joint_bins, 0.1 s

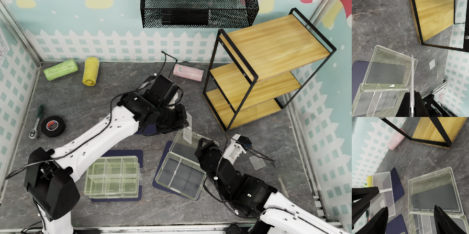R joints 50 59 38 -21 33 83, 257 -140 169, 81 13 -57, -39 -62 -69, 63. L joints -42 113 101 -45 22 -51, 336 -66 178, 15 -60 -79, 2 -79 61, 6. Camera -5 -3 863, 47 -5 -88, -2 -100 4

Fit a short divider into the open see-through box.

120 129 130 121 125 128 175 125 127 127 125 124 128 0
